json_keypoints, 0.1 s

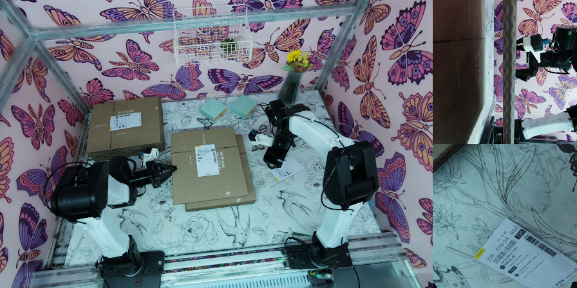R 337 -207 96, -2 1 -100, 86 -50 -3, 94. L 298 172 108, 27 -96 -6, 3 -5 100, 6. Camera -82 12 876, 53 0 -85, -4 -100 -3
{"right": {"points": [339.6, -208.9, 215.8, 287.5, -178.4, 97.5, 385.7, -235.8, 94.2]}, "left": {"points": [265.3, 287.6, 115.3, 298.4, 171.7, 121.2, 297.7, 173.1, 95.0]}}

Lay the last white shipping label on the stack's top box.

{"right": {"points": [339.0, -225.4, 208.7, 280.6, -211.7, 90.0, 391.5, -239.8, 87.4]}, "left": {"points": [265.1, 286.9, 143.6, 297.0, 170.8, 147.7, 296.5, 171.7, 127.7]}}
